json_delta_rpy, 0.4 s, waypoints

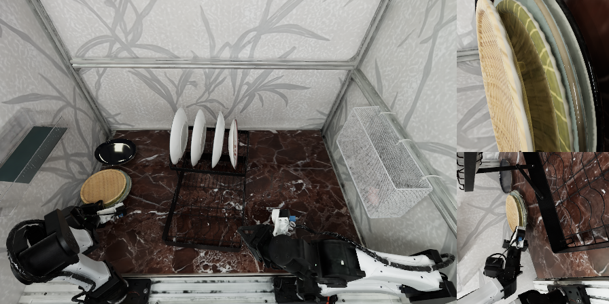R 104 -95 254, 56 67 -49, -32 -37 -87, 28. L 297 451 53, 87 15 -46, -45 -8 -89, 4. Camera -114 -41 887, 63 -2 -78, -1 -100 1

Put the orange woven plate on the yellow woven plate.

{"right": {"position": {"x": 0.1, "y": 0.0, "z": -0.2}, "rotation": {"roll": -0.1, "pitch": 0.0, "yaw": 0.0}, "grip": 0.30}, "left": {"position": {"x": -0.1, "y": 0.3, "z": -1.5}, "rotation": {"roll": -0.3, "pitch": -0.3, "yaw": -0.1}, "grip": 0.19}}
